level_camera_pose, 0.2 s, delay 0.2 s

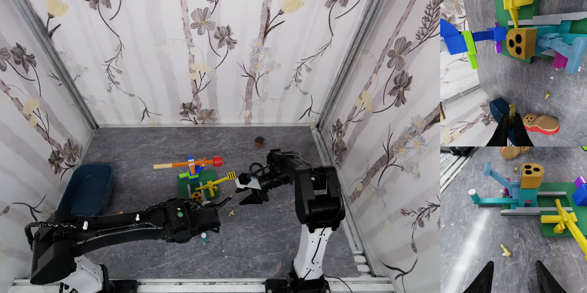R 75 813 428, -79 58 -18, -22 0 98, 44. L -142 743 354, -23 68 69, 12 73 -68, 4. Camera 903, 0 77 64, 100 0 0
R519703357421558482478500598044 L464686338477568569512573432004

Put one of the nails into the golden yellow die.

R519703357421558482478500598043 L467683342471571564472558423000
